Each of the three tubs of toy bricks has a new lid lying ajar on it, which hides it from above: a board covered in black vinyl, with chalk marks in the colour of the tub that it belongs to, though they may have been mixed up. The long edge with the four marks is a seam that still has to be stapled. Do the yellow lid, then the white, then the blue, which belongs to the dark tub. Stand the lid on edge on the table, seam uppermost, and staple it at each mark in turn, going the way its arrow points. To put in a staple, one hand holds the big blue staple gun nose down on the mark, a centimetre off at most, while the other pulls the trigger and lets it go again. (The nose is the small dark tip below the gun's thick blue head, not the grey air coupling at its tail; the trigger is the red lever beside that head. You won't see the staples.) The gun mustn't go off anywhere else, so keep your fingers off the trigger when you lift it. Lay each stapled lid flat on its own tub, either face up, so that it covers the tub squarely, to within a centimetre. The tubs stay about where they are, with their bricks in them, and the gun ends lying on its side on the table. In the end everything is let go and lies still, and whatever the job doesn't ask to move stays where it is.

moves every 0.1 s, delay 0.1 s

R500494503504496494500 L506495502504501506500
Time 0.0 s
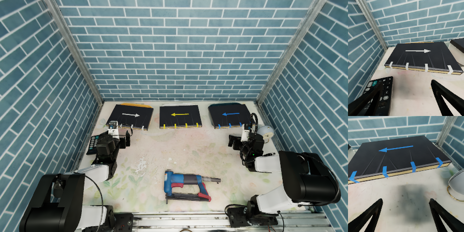C550 R587683370507550586599503490094 L423665366488533594599513508095

R499488506509493487500 L513489504508502511500
R498482508515486475500 L534489506512506522500
R496478509520480465500 L552489507516510531500
R495476509524476457460 L567493507517514538460
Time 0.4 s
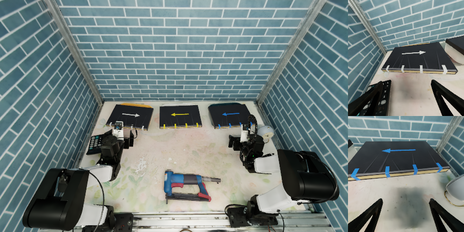C550 R587682371507545589600491497094 L430666367491527596597525502095

R495472509526473454460 L570491507520514541460
R494471509527471452478 L571487508521515543478
R492468508528470451500 L573484510522516543500
R490470507527469451500 L575480513522517543500
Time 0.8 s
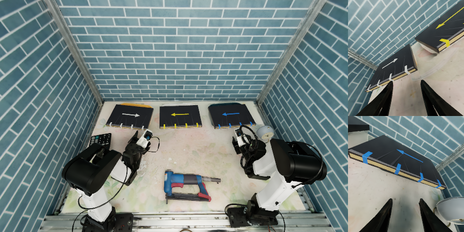C550 R587682372499530595586452517054 L456672367506517598577562485055

R488473505525468450500 L578482512521517543500
R489473505525468451500 L579489510520517543500
R488474506525468451500 L579496508519518544500
R489478506525470453500 L575501507518517542500
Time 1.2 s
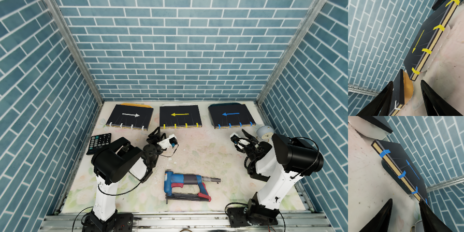C550 R588678373482516597550417523054 L483669371524503597542590486055

R489484503523472456500 L572502506518517540500
R492490502518479466500 L556502504514514530500
R495493502514485476500 L542504502509510522500
R495497500508490486500 L522506501504506514500
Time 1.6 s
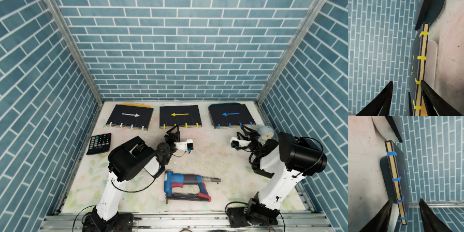C550 R587673375465508593510401512054 L504668373539497592509600499055

R496500500504493492500 L512507500501503508500
R497499500503496495500 L507508499500503505500
R499500501502497497500 L506507499499502503500
L506506499
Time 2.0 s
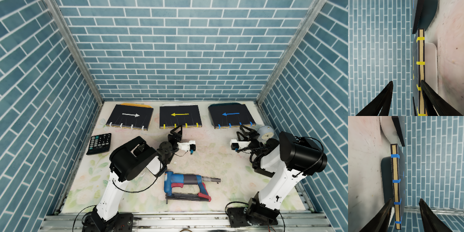C550 R586672375460507591501400508054 L507668373541498591501600502055

L505506500
L505505500
L504503500
L502501499
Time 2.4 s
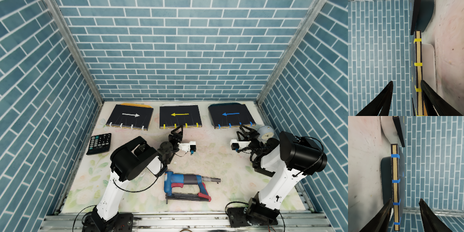C550 R586672375459507591499400507054 L508670373542499591500600501055

hold
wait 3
L500504503499500499500
L500508505497501499500
L501516513495501499500
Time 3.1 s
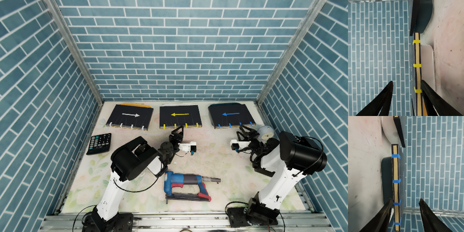C550 R586672375459507591499400507054 L508670373543500590499600501055

L500523519493501499500
L497521527496500499500
L493518531
L491510531502499500500
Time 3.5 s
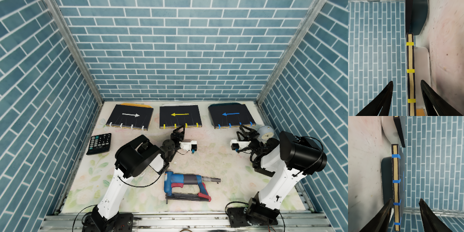C550 R586672375459507591499400507054 L510676378545503589499600497055

L493503530504499500500
L494501523504499500500
L494499517504499500500
L494499509
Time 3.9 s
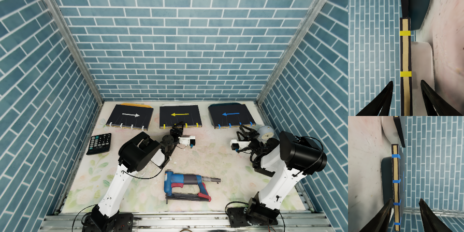C550 R586672375459507591499400507054 L509678387544500590500600500055

L495499506
L494498504501499499460
L494497504501499499460
L494497504501499499464
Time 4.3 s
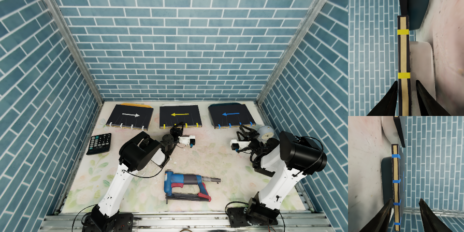C550 R586672375459507591499400507054 L509678388544499590499600501028

L494500504500499500483
L494500504500499499483
L494500503500498499483
L495469504507498495490
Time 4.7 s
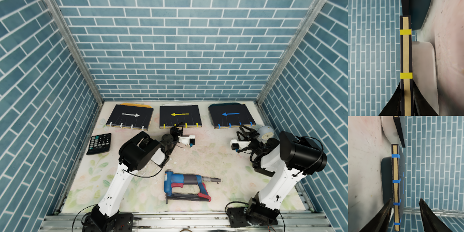C550 R586672375459507591499400507054 L509677388545499589499600502019

L497438504514498491490
L495394501521498486490
L494350498528498482490
L496330497529498482490
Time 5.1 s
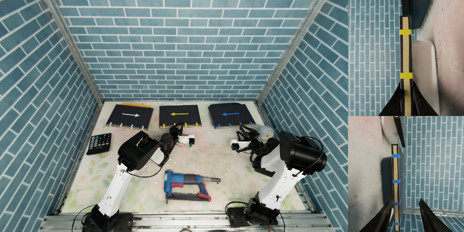C550 R586672375459507591499400507054 L508676389545500589499600501018

L497319495529499482490
L500329495526499484490
L501347496520500487490
L501370492510502488490
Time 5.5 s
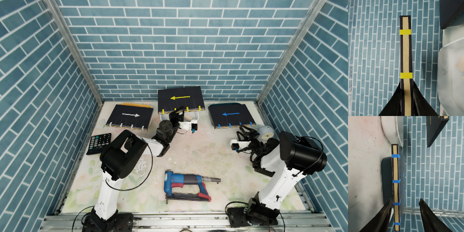C550 R586672375459507591499400507054 L509642391543486589507599512018

L501385487502504489490
L499399477493508487490
L498404469487510485490
L497412462482512485490
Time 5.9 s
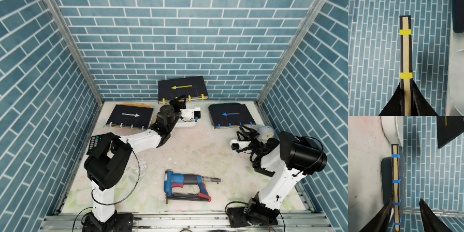C550 R586672375459507591499400507054 L510627392545496589510599499018

L498419461480513486490
L499431461477513487490
L498444463474513489490
L496462464469512492490
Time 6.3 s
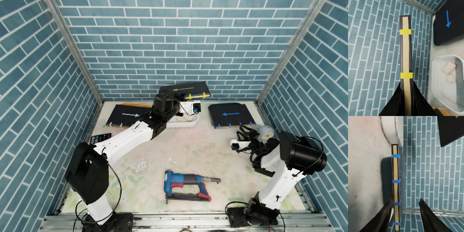C550 R586672375459507591499400507054 L510619385553523582514593465018

L496475463465512494490
L496493465460512496490
L499513468456511498490
L499537471451510500490
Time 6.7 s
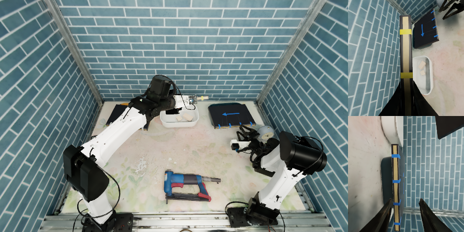C550 R586672375459507591499400507054 L506620379558554561511569429018

L498552469447509502490
L498546471454508500490
L500532474463506498490
L501520478477504497490
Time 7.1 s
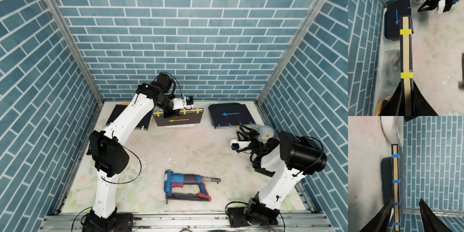C550 R586672375459507591499400507054 L503643377553582522505523403018

L504514483487503498490
L503512484492503499490
L502516484493503501490
L503509487495503500490
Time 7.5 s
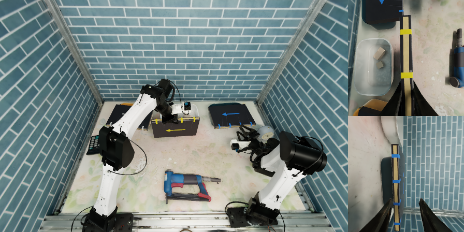C550 R586672375459507591499400507054 L501654374549587507506505400018

L505500490498503499490
L506489494501503497490
L507484494502503496490
L507484494502503496490
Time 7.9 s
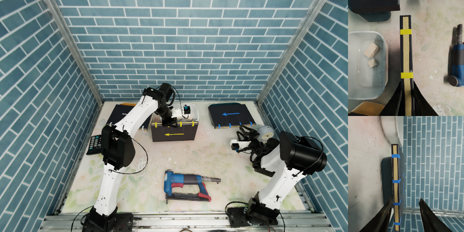C550 R586672375459507591499400507054 L500660373546589503506500400018

L507484494502503496490
L507484494502503496490
L507484494502502496490
L505485495502502496490
L504485496502502497490
L503486496502502497490
L502488497502501498490
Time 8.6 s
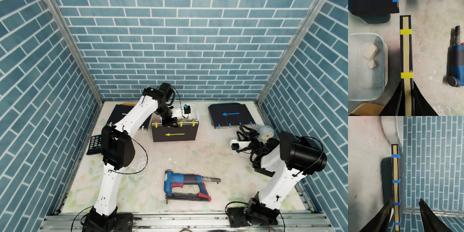C550 R586672375459507591499400507054 L501659373548588502505500400018

L502490498
L502495499
hold
L500503501
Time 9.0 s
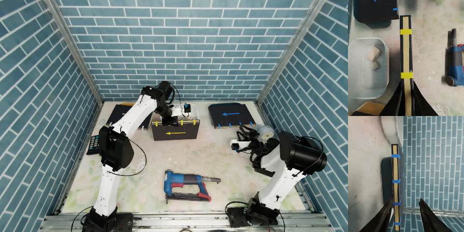C550 R586672375459507591499400507054 L501655372550587504504502400018

L500503502
L499503502
L500503502
L499503502
L500503502
L500503502
L500503502
L499503502
R500503503 L500505503
R500507506499501500500 L501508504501500500490
R499515514498501500500 L501515504
R498521521497501500500 L501522503
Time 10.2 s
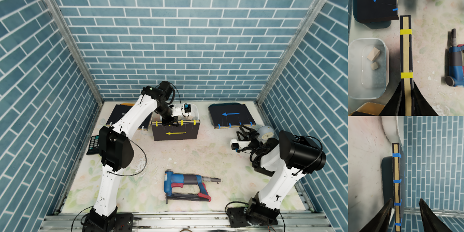C550 R587674376459507591499400508054 L502655372550586504504503400018

R497519527 L497532497497500503490
R495514529500500500500 L493533493495499505490
R494507528502500500500 L491528493495499506490
R494505527503500500500 L488535491493499509490
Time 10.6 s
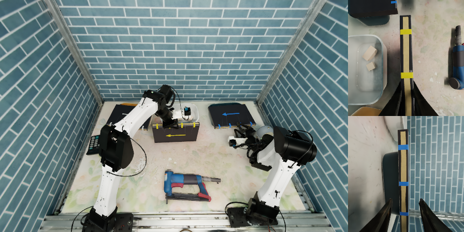C550 R587679385459508591499400508054 L502661372550587503504501400018

R494502520 L489534492493499509527
R495500515502500500500 L489534492492499509527
R496500507 L489534492492499509523
R496501503 L489533492493499509500
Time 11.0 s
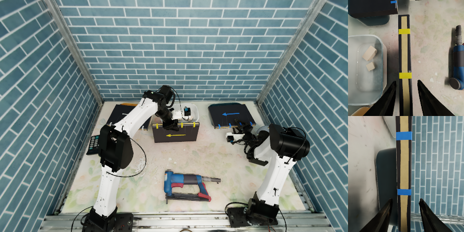C550 R586679392459505591499400505054 L502661372550587503504502400044

R496503501500499501460 L485528489492499509500
R496502500500499501460 L482524487490499510500
R495502500500499501464 L476507487491500509500
R496500500500499500481 L472491489492500508500
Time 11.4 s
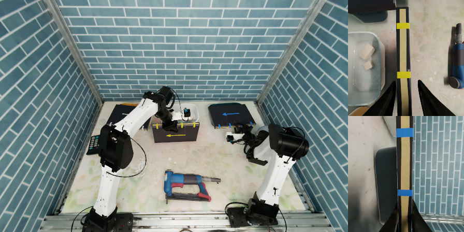C550 R586680392459505591499400505019 L501662370548588501504499400044

R495501500499499501482 L469480494496500506500
R496501500499499501482 L466478498498499506500
R496482502505499500490 L463489497503500506500
R497463504510499498490 L463494496509500506500
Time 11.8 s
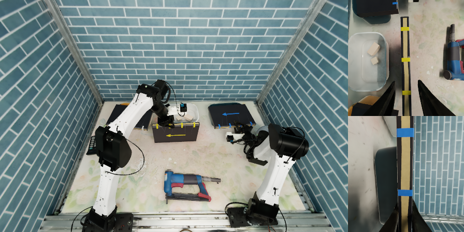C550 R586680392460505591499400505019 L495653372548588503504502400044

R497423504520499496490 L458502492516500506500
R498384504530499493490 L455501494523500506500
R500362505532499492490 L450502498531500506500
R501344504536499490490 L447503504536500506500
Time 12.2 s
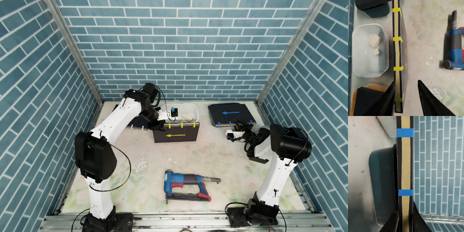C550 R586676393460507591503400509018 L483652365545588513503513401044

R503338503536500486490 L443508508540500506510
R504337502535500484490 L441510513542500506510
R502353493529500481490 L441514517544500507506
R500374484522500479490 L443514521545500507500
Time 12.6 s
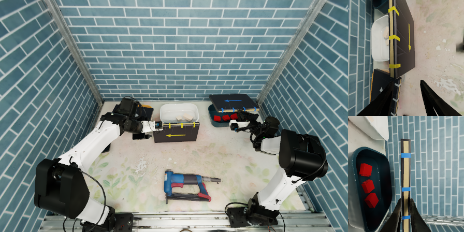C550 R585648395459501591500400501009 L465655361543580542503546411054

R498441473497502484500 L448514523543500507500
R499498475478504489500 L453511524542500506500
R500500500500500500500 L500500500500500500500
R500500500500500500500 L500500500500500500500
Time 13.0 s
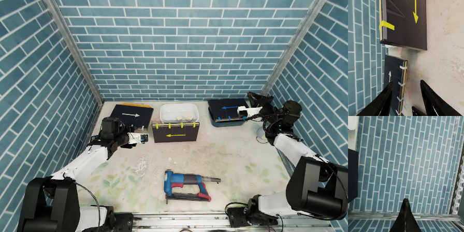C550 R584618388459495591485402488000 L449664363539564567503572430054

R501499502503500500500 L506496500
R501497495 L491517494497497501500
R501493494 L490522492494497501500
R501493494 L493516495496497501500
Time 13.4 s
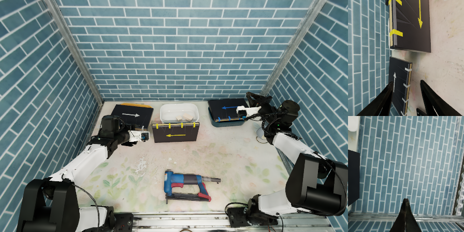C550 R583620390459495591487402488000 L451660364541561567502573432054

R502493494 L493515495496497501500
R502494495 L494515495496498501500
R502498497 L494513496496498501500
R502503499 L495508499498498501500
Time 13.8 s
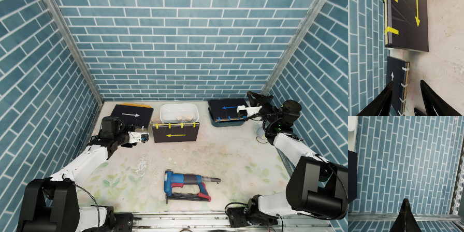C550 R583617389458493591486402486000 L451662363541563567502572431054

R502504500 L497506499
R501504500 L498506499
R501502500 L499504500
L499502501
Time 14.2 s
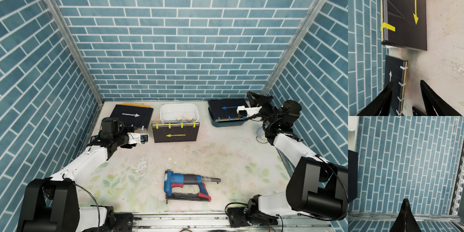C550 R583618389458494591485402487000 L450663363539564566503571430054

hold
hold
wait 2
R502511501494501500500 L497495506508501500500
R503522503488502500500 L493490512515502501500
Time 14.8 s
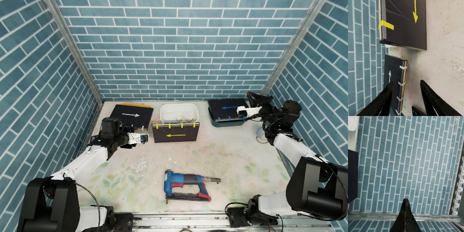C550 R583618389459494591485402487000 L450664363539564567503571430054

R505538503476505499500 L483490516525503502500
R506548503467507497500 L477487519534504503500
R508553503460508495500 L474488518538505504500
R508555502457509494500 L475486518539506504500
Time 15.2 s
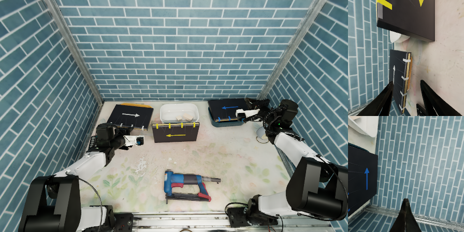C550 R585630389463516592485402511000 L442667365536552577503582443054

R506565500451509494500 L478479518540507505500
R505580498445510495500 L480475517540507505500
R506586495441510495500 L482476514538506506500
R507584491440510495500 L483479512535506506500
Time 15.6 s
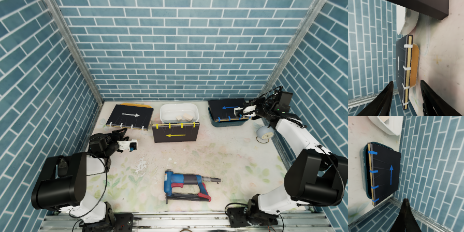C550 R588644392472554580483416551000 L432672369536531588502594467054

R506577490443509495500 L487484508527505505500
R505571489446509495500 L491487506520504504500
R502555490458507496500 L499483504515504503500
R499539493470505497500 L502483503511504502500
